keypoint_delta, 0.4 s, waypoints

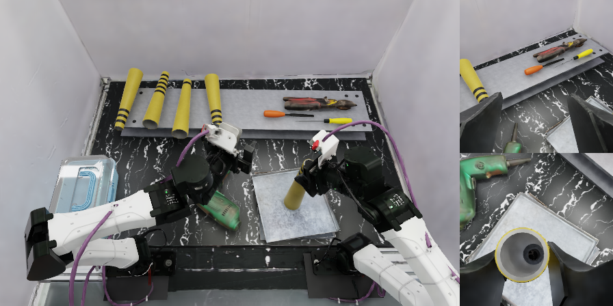R 193 721 367, -59 49 64, 73 0 68, 37. L 19 600 404, 49 -5 87, 87 3 -49, 72. Camera 940, -1 86 51, 100 1 0

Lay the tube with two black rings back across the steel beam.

R494449514520504512466509461 L499500500505500497498499503
